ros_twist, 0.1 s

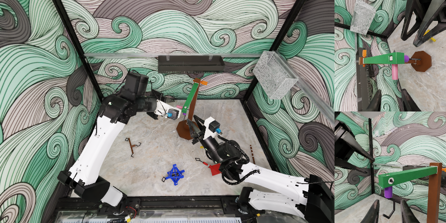R 256 -37 373, 78 54 33, 57 -82 -1, 31. L 290 54 427, 43 -75 -49, -52 23 -82, 32. Camera -135 75 876, 65 -1 -76, -1 -100 1

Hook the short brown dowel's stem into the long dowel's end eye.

right_twist: {linear: {x: 0.025, y: -0.046, z: -0.064}, angular: {x: -0.16, y: 0.32, z: -0.06}}
right_gripper: {position: 0.031}
left_twist: {linear: {x: 0.006, y: 0.005, z: -0.001}, angular: {x: 0.00, y: 0.00, z: 0.00}}
left_gripper: {position: 0.032}
